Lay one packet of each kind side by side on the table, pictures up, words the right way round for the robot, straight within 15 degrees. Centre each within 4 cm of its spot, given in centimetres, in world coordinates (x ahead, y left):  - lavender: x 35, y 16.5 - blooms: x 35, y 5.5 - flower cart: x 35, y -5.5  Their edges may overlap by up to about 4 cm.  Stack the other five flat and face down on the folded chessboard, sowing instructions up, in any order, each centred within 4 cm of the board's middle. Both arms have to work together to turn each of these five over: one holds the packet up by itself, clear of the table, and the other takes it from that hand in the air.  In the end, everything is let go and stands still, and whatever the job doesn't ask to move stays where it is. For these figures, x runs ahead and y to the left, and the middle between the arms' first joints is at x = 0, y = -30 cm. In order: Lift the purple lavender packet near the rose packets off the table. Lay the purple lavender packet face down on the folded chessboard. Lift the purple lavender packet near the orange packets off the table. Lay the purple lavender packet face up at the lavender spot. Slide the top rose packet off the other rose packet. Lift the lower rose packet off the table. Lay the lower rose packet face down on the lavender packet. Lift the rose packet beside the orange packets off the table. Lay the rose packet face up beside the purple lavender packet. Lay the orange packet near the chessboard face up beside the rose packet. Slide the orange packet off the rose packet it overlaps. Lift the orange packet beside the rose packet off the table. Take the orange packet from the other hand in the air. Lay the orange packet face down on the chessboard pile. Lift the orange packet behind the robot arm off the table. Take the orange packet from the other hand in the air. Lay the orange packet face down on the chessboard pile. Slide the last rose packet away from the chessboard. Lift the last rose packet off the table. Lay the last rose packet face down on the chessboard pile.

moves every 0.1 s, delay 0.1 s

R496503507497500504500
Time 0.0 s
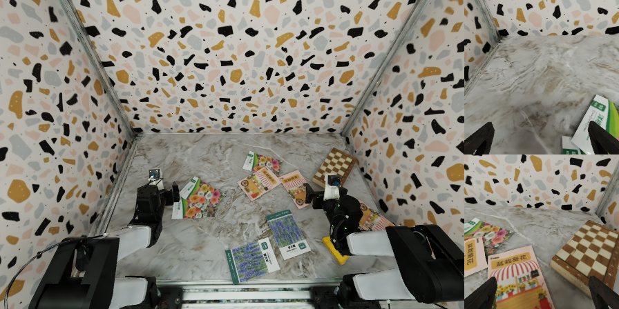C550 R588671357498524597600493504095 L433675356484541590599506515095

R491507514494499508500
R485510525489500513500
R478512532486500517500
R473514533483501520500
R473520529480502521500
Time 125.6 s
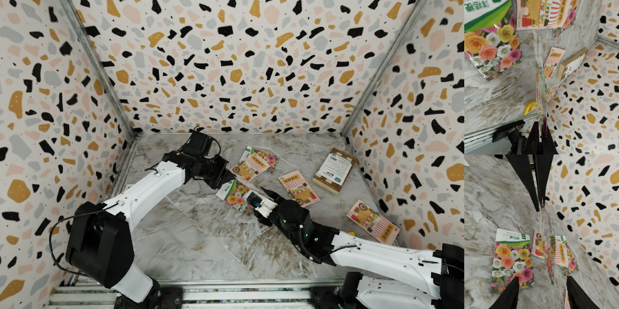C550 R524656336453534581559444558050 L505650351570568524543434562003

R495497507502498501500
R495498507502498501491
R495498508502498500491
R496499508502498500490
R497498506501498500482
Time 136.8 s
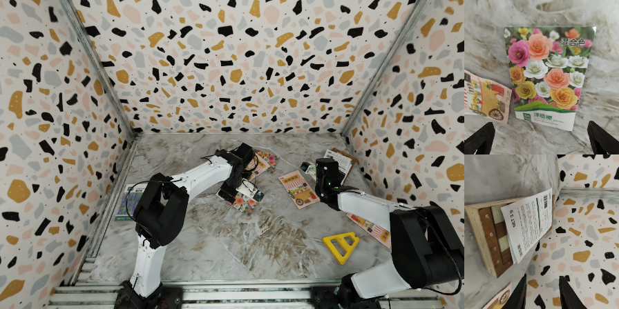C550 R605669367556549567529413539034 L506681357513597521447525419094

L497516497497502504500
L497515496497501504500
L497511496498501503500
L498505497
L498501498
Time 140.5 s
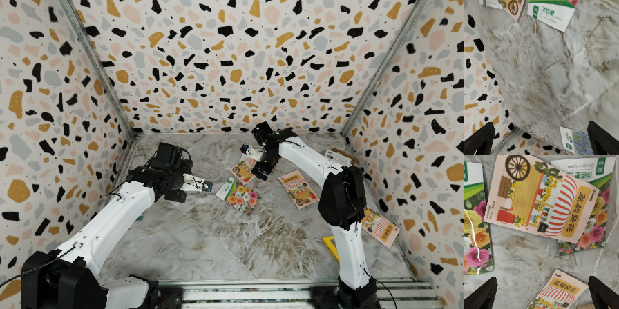C550 R535676377497597525552480583094 L459655351513582556484557420094

R476526458475502502500 L501497501
R480525458476502501500 L500498501
R483524460478503501500 L500498501
R486522463479502500500 L500498501
R491520468482502499500
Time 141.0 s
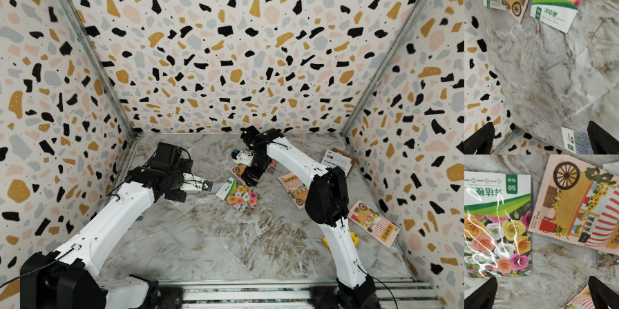C550 R525679368492599508554498584094 L459655351514582556484558420094

R493519472484501499500 L500498501
R495519474485501499500 L500498501
R496519475486501498500
R495519476487501498500
R495519476487500498500
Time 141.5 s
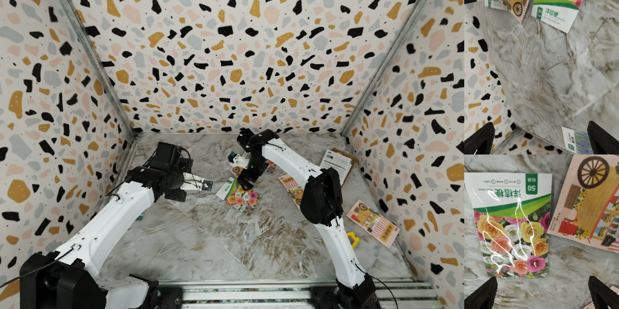C550 R522681365491600500556505583094 L459654351514581557484558420094

R495519477487500499500
R496518478488500499500
R498517480489500498500
R500516482490500498500
R501515483490500497500
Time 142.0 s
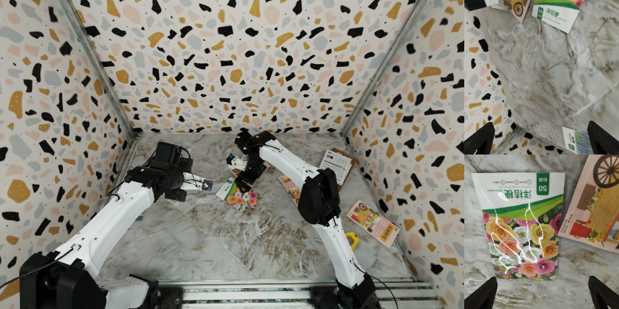C550 R520682362490599496556509582094 L459654352514581557484558420094

R502515484490499497500
R502515484490499497500
R502516484491499498500
R502513485492499498500
R501509489494499499500
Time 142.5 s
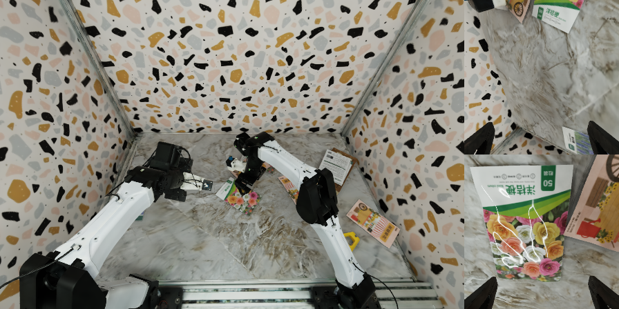C550 R520684360491599492557512582094 L459654352514581557484558420094

R501506493496499499500
R502504496
R501501499
hold
hold
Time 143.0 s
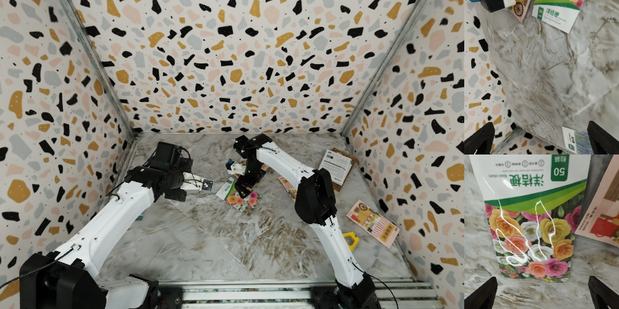C550 R520686358492599487557515581094 L459654351514581557484558420094

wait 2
R499510502
R498521503501499500500
R498528503
R497530505
R496524506503499501500
R495518507503499501500
R495511507503499501500
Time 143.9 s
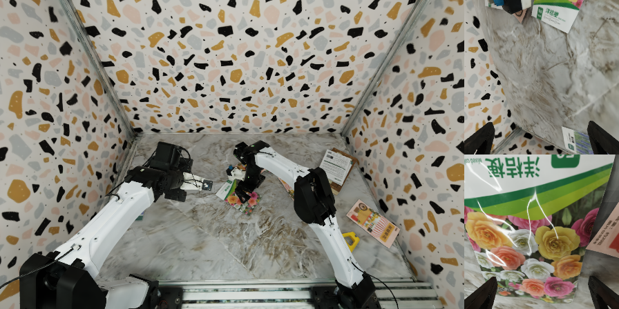C550 R521695357493599485557516581094 L459654351514581557484558420094

R496507506503499501500
R496507505
R496507505
R495506504
R495506503
R492506499
R491505495
R489505492
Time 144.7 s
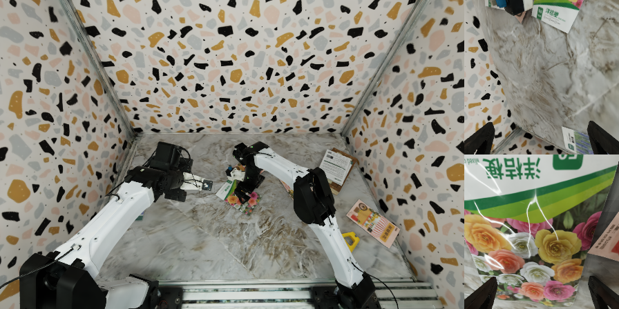C550 R520695357494599487556514582094 L459654351514581557484558420094

R487505490
R486504488
R486504487500500502500
R486504485
R488504487
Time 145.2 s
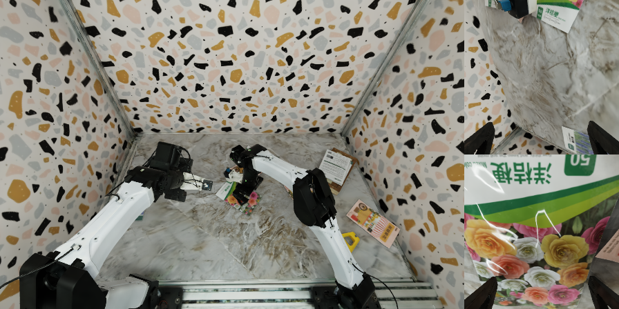C550 R519696356496599491556510583094 L459654351514581557484558420094

R489504489500501502500
R491504490500501501500
R493505491501501500500
R493505492502501499500
R495505493502501499500
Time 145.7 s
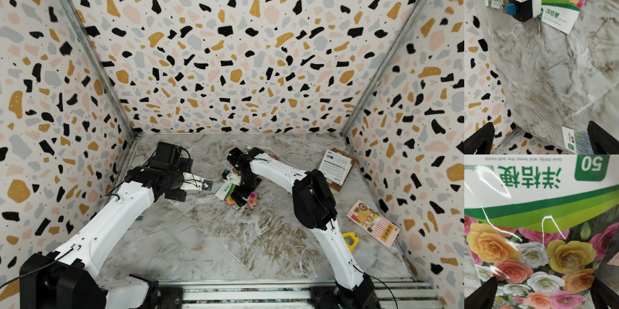C550 R517696355497600495555506583094 L459654351514581557484558420094

R496505494502501499500
R498505495502501498500
R499506495502501497500
R500505495502501497500
R500505496501501497500
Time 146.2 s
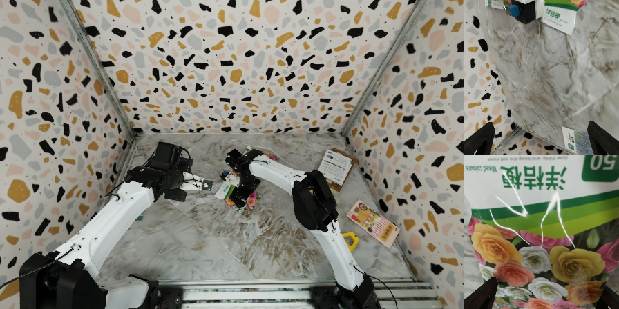C550 R516697354497600497555504583094 L459654351514581557484558420094

R500506496501501497500
R501506497501501497500
R501505497
R501505497
R501505497
R501505497
R501505497
R501505497
R501505497
R501506497
R501505497
R500504497501501498491
R499503497501501498491
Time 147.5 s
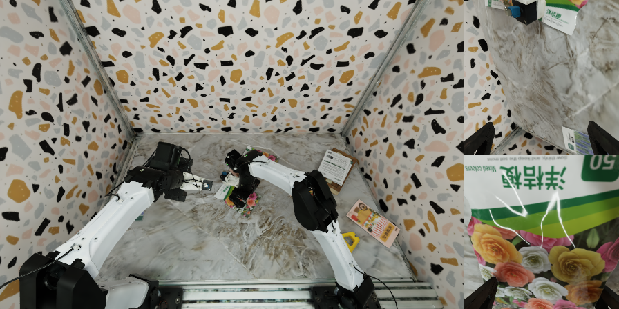C550 R516696354498600497555504583094 L459654351514581557484558420094

R499503496500501498482
R499505495500501498482
R500505495500501497482
R501507494499501497482
R501506493499500497482
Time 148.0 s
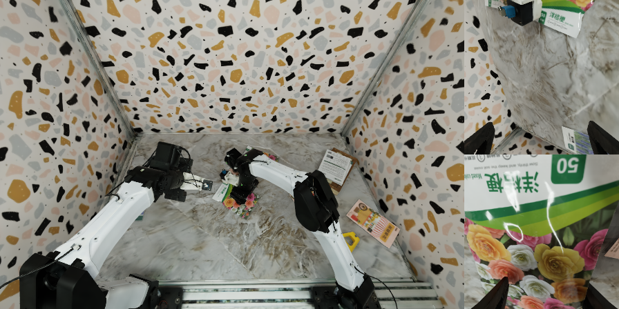C550 R515694354496600499556503583068 L459654351514581557484558420094

R501505493499500497482
R501505492499500496482
R501504492498500496482
R501502491498500496482
R501500490499500496482
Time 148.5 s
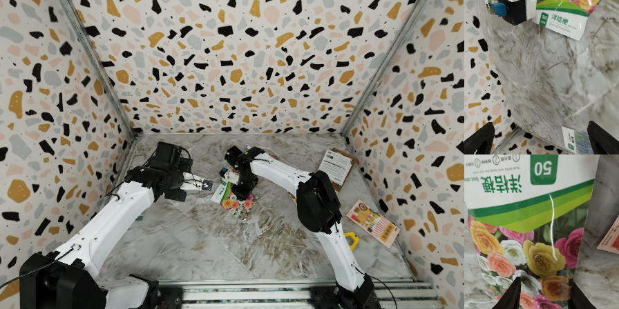C550 R514691354494600500556503583044 L459654351514581557484558420094

R500497489499500496482
R500493488499500496482
R499489488500500496482
R499485488500500496482
R499482488500500497483
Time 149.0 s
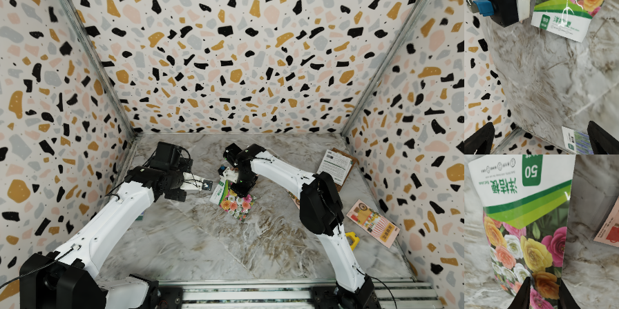C550 R513685352493600501556503583024 L459654351514581557484558420094

R500481489501501497485
R502480491501501497487
R504479494502501497488
R506477497502502496490 L504498500499500495491
R508474500504502496491 L509495500497500491491
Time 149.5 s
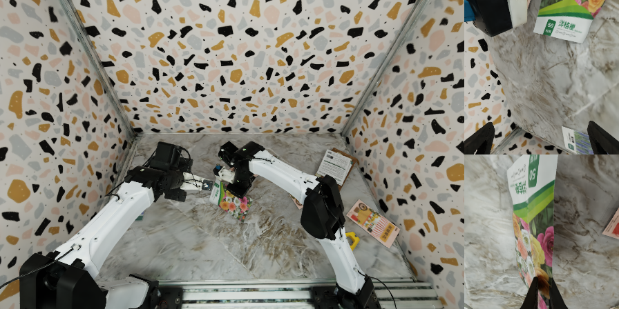C550 R509677347491600500554505584010 L459654351514581557484558420092

R511468506503498501493 L515494500495500484482
R515465510502495507500 L521494499492501479482
R514462513501491514500 L523496496490502476482
R511459514501488520500 L525497494488502475482
R508458511503485524498 L526496493488502474484
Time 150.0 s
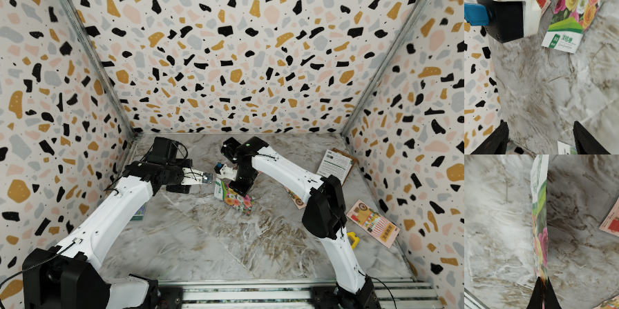C550 R511673347490599497551507586003 L463653353526581553494556417065

R505461509504483525498 L527494493488502473492
R502465509507482526498 L526492493488502472500
R501466511509482527498 L526490493488503472500
R502465511511483527498 L525488494487503472500
R502462512512483527498 L525486494487503472500
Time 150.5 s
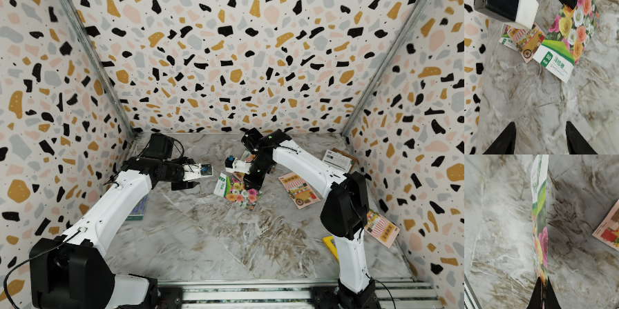C550 R517667349467594491531520593003 L471652352551575542511543410050

R502460512515484527498 L524484494487503473500
R502460511516484527498 L523483493487503473500
R504459509517484527498 L522482493487504472500
R504458509518484526498 L521481494487504472500
R504459508518486524498 L521480496487504472500
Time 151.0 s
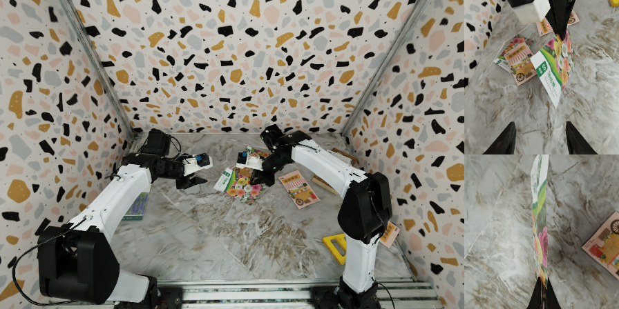C550 R521663352445583492511516598003 L477649351571563531521523405050

R502460506517488521498 L522478497488504472500
R499465504514491516498 L520479498491504477500
R497469503511494512498 L517483498493504481500
R497473502508497509498 L515487497495504485500
R499475502506498507498 L512491497496504489500
